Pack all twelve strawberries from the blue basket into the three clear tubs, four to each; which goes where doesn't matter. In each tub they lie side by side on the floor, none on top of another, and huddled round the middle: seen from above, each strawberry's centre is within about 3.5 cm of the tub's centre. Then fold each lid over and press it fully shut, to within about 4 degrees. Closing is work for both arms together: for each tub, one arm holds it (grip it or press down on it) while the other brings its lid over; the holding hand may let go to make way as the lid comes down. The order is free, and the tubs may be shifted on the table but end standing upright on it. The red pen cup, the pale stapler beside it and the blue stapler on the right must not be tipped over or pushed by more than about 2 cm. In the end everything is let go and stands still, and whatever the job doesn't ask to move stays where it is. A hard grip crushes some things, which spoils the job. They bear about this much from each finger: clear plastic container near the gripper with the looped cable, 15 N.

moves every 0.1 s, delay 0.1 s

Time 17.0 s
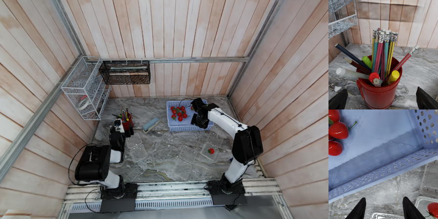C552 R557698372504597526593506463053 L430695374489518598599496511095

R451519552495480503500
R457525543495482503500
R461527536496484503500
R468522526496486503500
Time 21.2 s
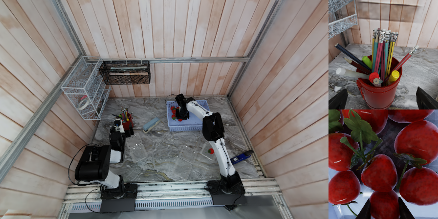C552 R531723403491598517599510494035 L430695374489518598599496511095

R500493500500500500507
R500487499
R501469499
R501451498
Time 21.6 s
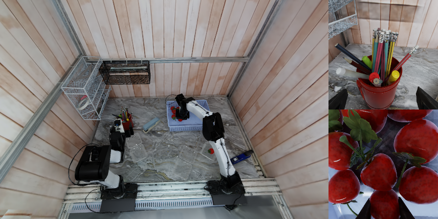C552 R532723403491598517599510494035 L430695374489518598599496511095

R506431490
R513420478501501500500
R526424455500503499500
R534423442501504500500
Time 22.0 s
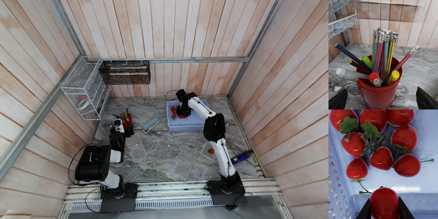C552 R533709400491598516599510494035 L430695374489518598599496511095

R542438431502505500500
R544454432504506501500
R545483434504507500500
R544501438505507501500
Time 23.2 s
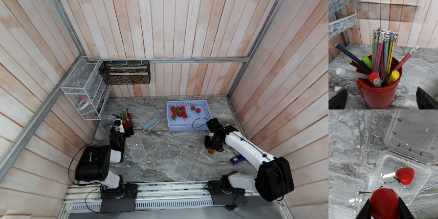C552 R571706337494599513597509478035 L430695374489518598599496511095

R513504486505500500500
R509502491504499500500
R505499497504498500500
R502497500503498500500
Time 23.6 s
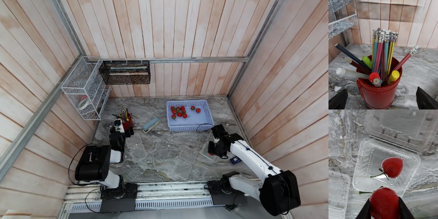C552 R576710329495599515596509475035 L430695374489518598599496511095

R501497502503498500500
R501497502503498500500
R501496502503498500500
R501497502503498500500
R501497502
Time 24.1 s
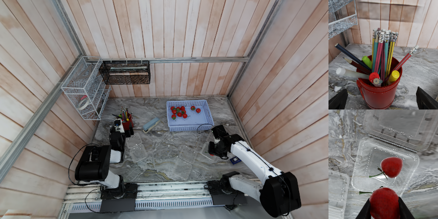C552 R576710329494598516597509476035 L430695374489518598599496511095

R500498501
hold
hold
hold
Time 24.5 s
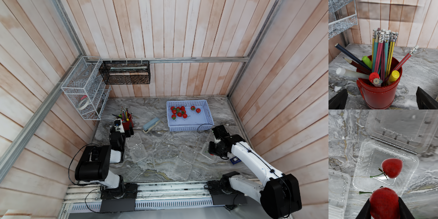C552 R577709330494598518597510477035 L430695374489518598599496511095

hold
R501505501
R501510501
R502518501
R502524503
R502521504
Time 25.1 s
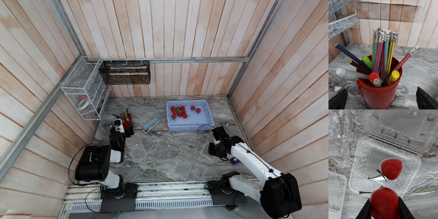C552 R577712329494598518597510477035 L430695374489518598599496511095

R500515506
R499506507
R499502506
R500501503
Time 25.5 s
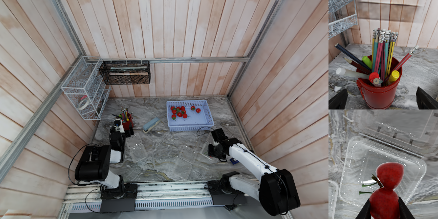C552 R577717329494598518597510477035 L430695374489518598599496511095

hold
R500502500499500500514
R500502500499500500508
hold
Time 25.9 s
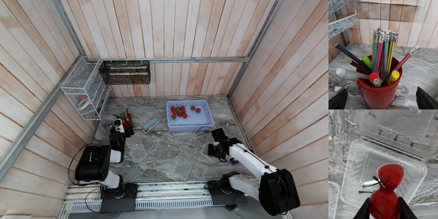C552 R577717330494598519597510478042 L430695374490518598599496511095

hold
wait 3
R500494500
R500487500
R497471507501498500511
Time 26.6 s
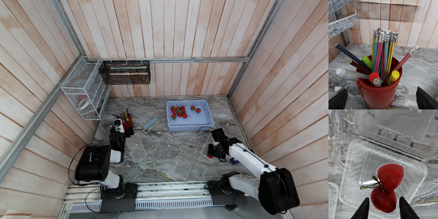C552 R577718330494598518597510477043 L430695374490518598599496511095

R493455515502496500511
R483453539503489499506
R475463554502483497500
R468475566500477495500
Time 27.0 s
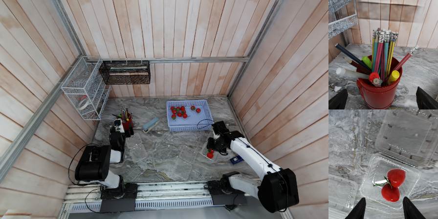C552 R575705339493597522598511482053 L430695374490518598599496511095

R466479570501475494500
R466476574505474495500
R466474576506473495500
R467486574505472494500
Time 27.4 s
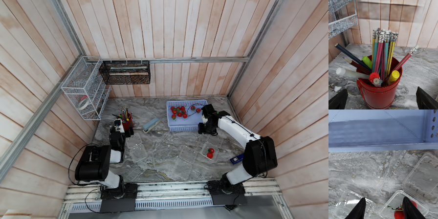C552 R563700363492598521600507505053 L430695374490518598599496511095

R466497573503471493500
R468512567502472493500
R468521563502472493500
R472525553502475493500
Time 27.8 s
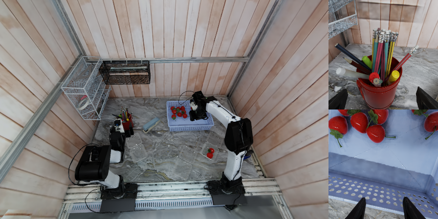C552 R552700389491597523595502531053 L430695374490518598599496511095

R474524547502477494500
R478518537501481495500
R481514530501484496500
R486510518500488497500
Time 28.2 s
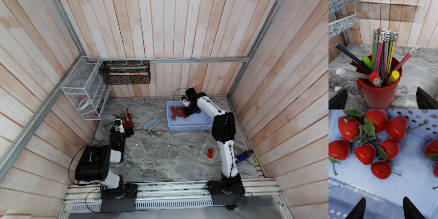C552 R545709406491597524587496549053 L430695374490518598599496511095

R489507509500490497500
R491505501499493498500
R492502499499496499500
R493501498
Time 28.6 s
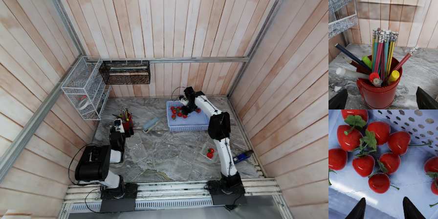C552 R544711410491597524583494556053 L430695374490518598599496511095

R493501498
R493501498
R493502498
R493502499
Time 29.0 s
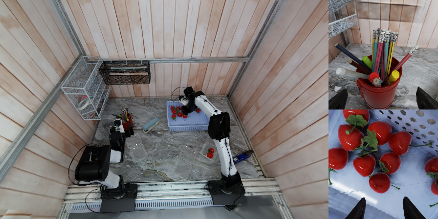C552 R543711410491597523582494557053 L430695374490518598599496511095

R496502499
hold
hold
hold
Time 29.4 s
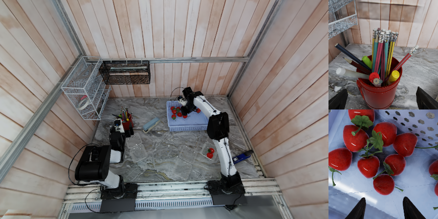C552 R542711409491597523581494558053 L430695374490518598599496511095

hold
R500506501
R500514502
R500526503499500499500
R500537503
R500535503
R500529503
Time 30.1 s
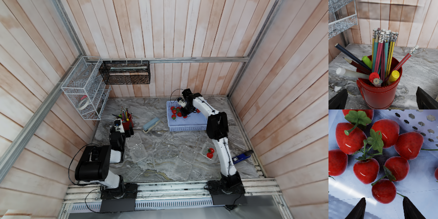C552 R542717410491597522581495558053 L430695374490518598599496511095

R499515504
R499506504
R500503502
R501504500
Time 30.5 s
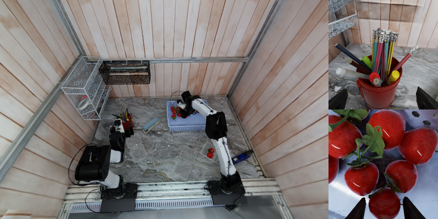C552 R541722410491597522581494558053 L430695374490518598599496511095

R501504499500500500495
R501503499500500500495
R501501500500500500493
R500499501500500500493
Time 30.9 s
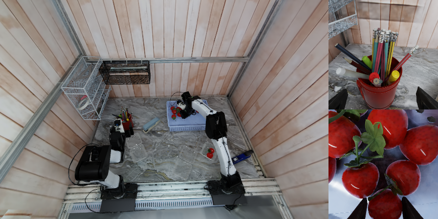C552 R541723410491597521581495558048 L430695374490518598599496511095

R500498501500500500493
R500498501500500500493
R501498501500500500493
R500498501500500500493
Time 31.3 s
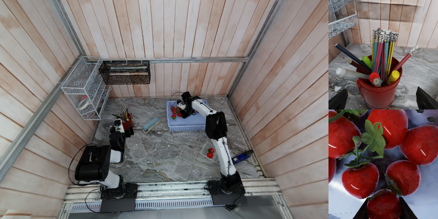C552 R541723410491597521581495558038 L430695374490518598599496511095

R500498501500500500493
R501499501500500500493
R501501500500500500493
R501502499500500500507
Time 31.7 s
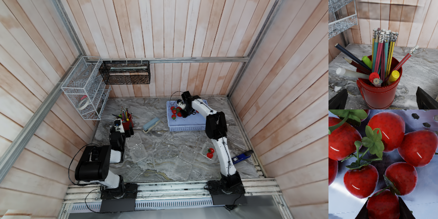C552 R541722411491597522581494558035 L430695374490518598599496511095

R500502499
R501496497
R501491497
R502473495
R502455495
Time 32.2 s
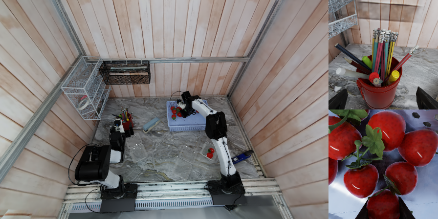C552 R541722411491597522581494558035 L430695374490518598599496511095

R505434488501507500500
R508421479501513501500
R515427462500525501500
R517434453501535501500
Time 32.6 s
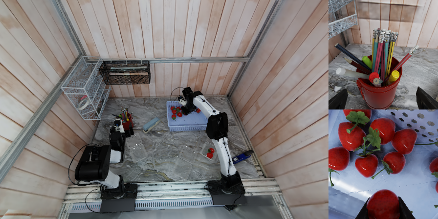C552 R543709408493598521584495553035 L430695374490518598599496511095

R518447447502541501500
R517460448502544501500
R517472451502546501500
R519478453503548501500
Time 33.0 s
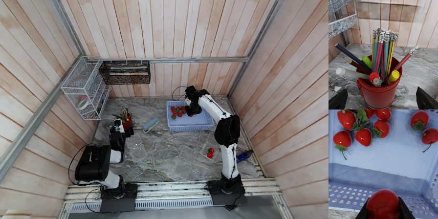C552 R548696394500598521596495526035 L430695374490518598599496511095

R520483453503549500500
R520486452504549500500
R521493452505549500500
R521500451505549500500
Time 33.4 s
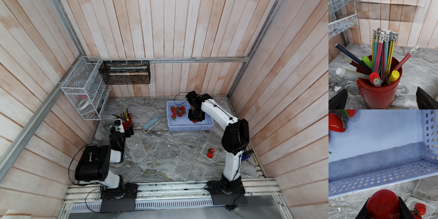C552 R553693379509598517599494484035 L430695374490518598599496511095

R521507452505549500500
R520511454506549500500
R519513455506548500500
R519514455507548500500
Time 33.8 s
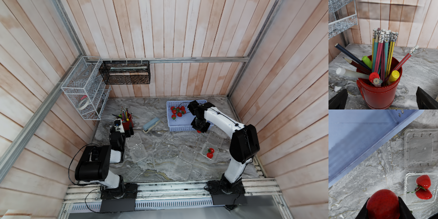C552 R560699359518598508579491439035 L430695374490518598599496511095

R517514458507547499500
R516514458507546499500
R514512464507541499500
R513511466506537500500
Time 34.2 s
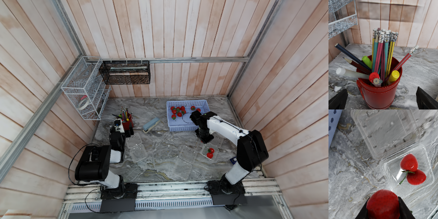C552 R566705345522598501547490412035 L430695374490518598599496511095

R510508474506531500500
R507506478505526501500
R504503484504520501500
R503501487503515501500
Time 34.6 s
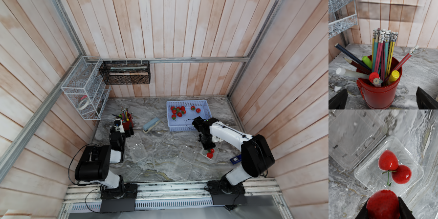C552 R569709338522597497522492403035 L430695374490518598599496511095

R502499491502510500500
R502498493502506500500
R502497494501504500500
R502497493501503500500
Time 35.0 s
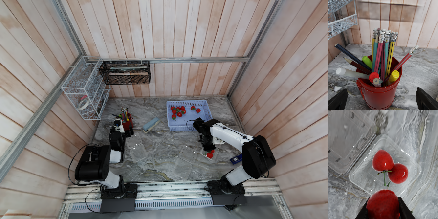C552 R570710336521598497512494401035 L430695374490518598599496511095

R502497494
R503497494
R502497495
R502498496
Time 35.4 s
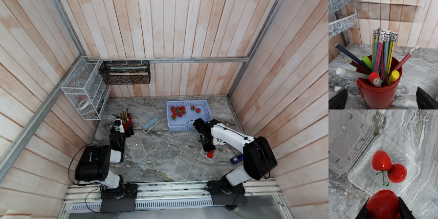C552 R570710335521598498510495401035 L430695374490518598599496511095

R502500496
R502500496
R502500497
hold
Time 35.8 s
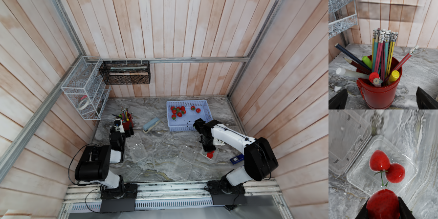C552 R570709334521598497509495401035 L430695374490518598599496511095

hold
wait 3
R500506501
R501511501
R501521501
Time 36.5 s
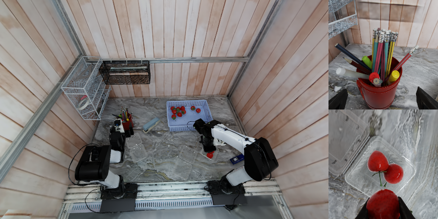C552 R571710334521598496509494401035 L430695374490518598599496511095

R500528504
R499526507
R498522509
R497513511
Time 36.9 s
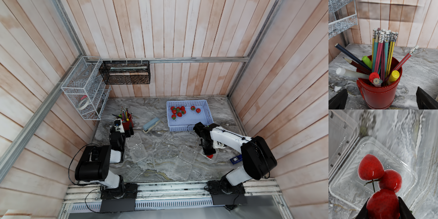C552 R571716332522597495509493401035 L430695374490518598599496511095

R498508509
R498506507
R499505505
R500505504500499499514
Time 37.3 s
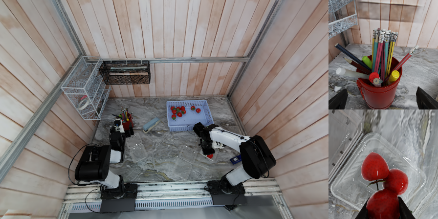C552 R571718333521598497509495401035 L430695374490518598599496511095

R500505504500500499508
R500504503
R500502503
R500500502
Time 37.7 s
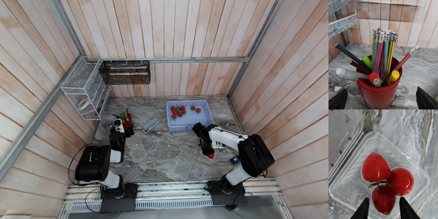C552 R570719334521598497509494401044 L430695374490518598599496511095

hold
hold
R501494501
R501488500
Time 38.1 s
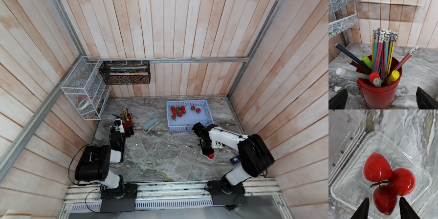C552 R570719334521598497510495401044 L430695374490518598599496511095

R499471503500497500510
R496455506500495500510
R486452521502483501506
R480458531502473500500
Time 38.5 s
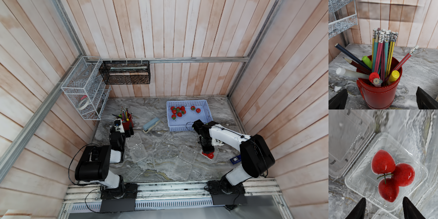C552 R570714336521598498511495401053 L430695374490518598599496511095

R474470537502464499500
R471480541501459498500
R470484543501456499500
R468483547503455500500
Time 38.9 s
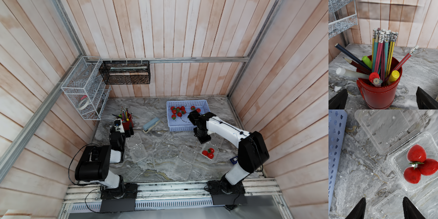C552 R560703350519598509542501409053 L430695374490518598599496511095

R465482550504454500500
R463482552505454501500
R461486553506453501500
R461490552506453502500
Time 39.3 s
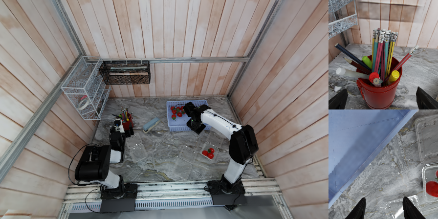C552 R551698365513597519576503435053 L430695374490518598599496511095

R460496552505453503500
R458501552505453504500
R457507552506453504500
R459512553506453505500
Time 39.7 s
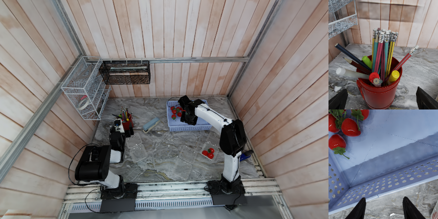C552 R540699380503597525596504473053 L430695374490518598599496511095

R460515552506454505500
R460516551507455506500
R463513545507459506500
R465510540506463507500
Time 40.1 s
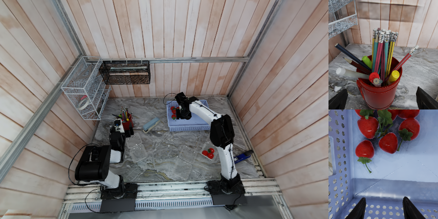C552 R531706393493596526599505510053 L430695374490518598599496511095

R470506533506469507500
R475504527505474506500
R481502517503480505500
R484499513502485505500
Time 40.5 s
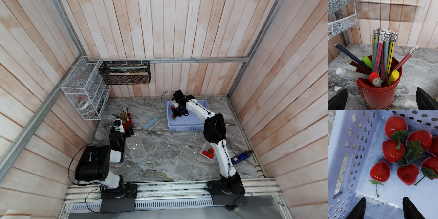C552 R523711404483595526591505541053 L430695374490518598599496511095

R488497507501490505500
R491496504501494505500
R493496503501496505500
R494496504501498505500
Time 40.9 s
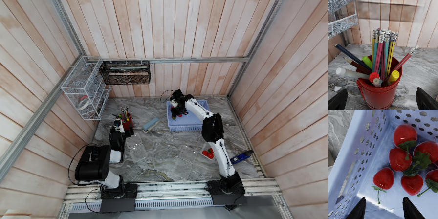C552 R522712405480595525587505549053 L430695374490518598599496511095

R494496504501498505500
R494496504501498505500
R494496504501499504500
R495496504502499503500
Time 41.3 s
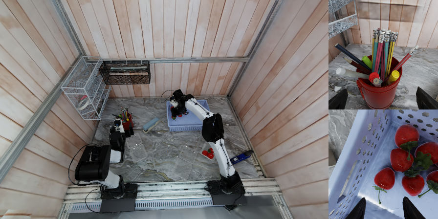C552 R521712405478595524586507550053 L430695374490518598599496511095

R496497504
R497498503
R498498502
hold
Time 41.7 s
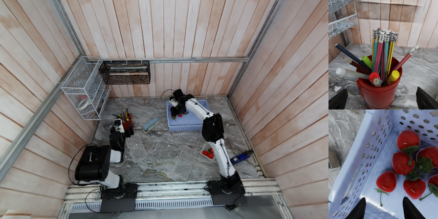C552 R520711406476594525586509551053 L430695374490518598599496511095

hold
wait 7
R500508501
R498515503
R496527507500500501500
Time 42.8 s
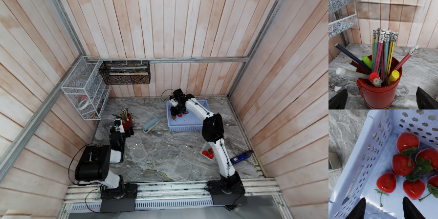C552 R520711407475593526586509551053 L430695374490518598599496511095

R494536509
R495534508
R495529505
R497517503
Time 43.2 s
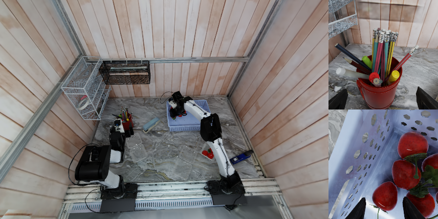C552 R519719409475593526586508551053 L430695374490518598599496511095

R498509502
R499505500
R499504500
R499505499500501501495
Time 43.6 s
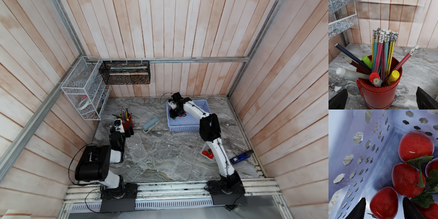C552 R518721410475593526585508551053 L430695374490518598599496511095

R499505498500501501495
R500505498499501500493
R500500499500501501493
R499497501500501501493
